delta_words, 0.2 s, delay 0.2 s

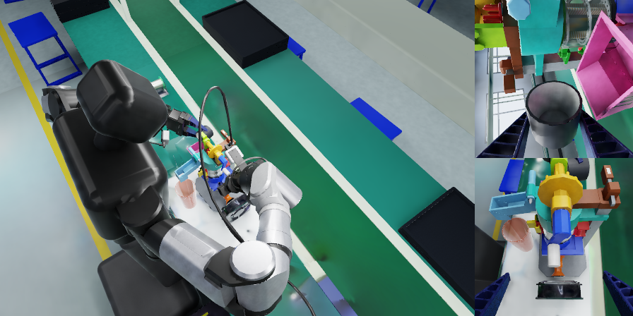R -17 889 499, -44 70 56, 79 0 62, 102. L -128 958 717, 89 26 -37, -24 96 10, 53. Camera 1228, 0 84 53, 100 0 0

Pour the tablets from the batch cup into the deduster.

R right 0 tipaway 0 open 1 L right 4 away 2 tipnear 13 tipleft 10 close 15
